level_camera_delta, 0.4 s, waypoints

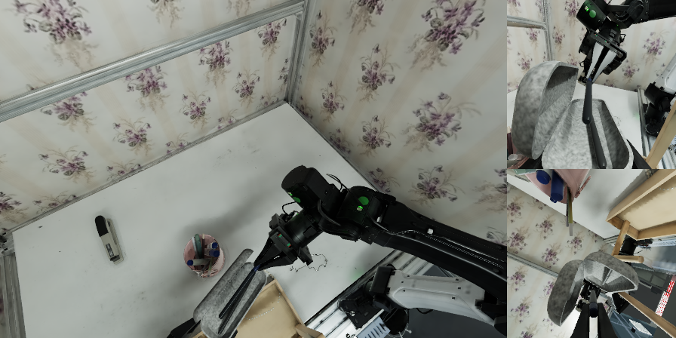R 15 513 85, -73 47 -50, 68 45 -58, 9. L -67 534 -21, 63 -1 78, 78 -4 -63, 65. Camera 757, 0 86 52, 100 0 0

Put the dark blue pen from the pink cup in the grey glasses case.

R491510495502502502494 L500500500500500500460
